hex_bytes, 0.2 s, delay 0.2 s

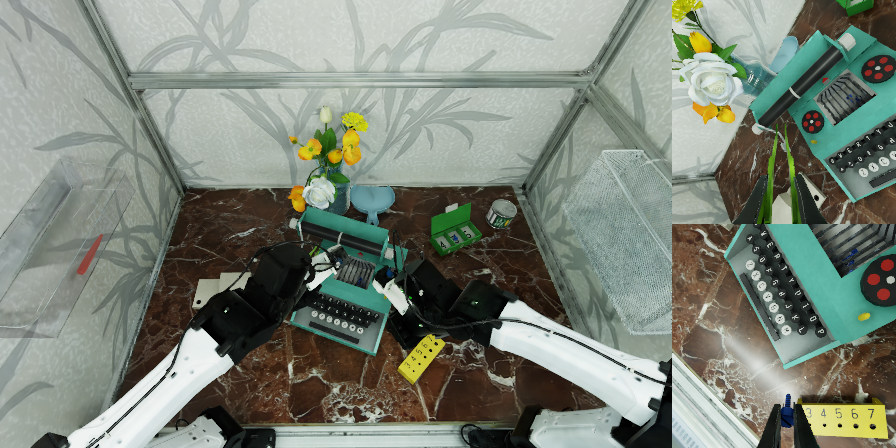R 116 716 282, -40 89 22, 76 19 62, 11. L -58 607 368, 25 56 79, 51 62 -60, 19. Camera 873, 0 79 61, 100 0 0

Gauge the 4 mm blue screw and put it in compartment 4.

7B08178EE7E178A7E8FFF8AB8E78C770365F5F8CF8
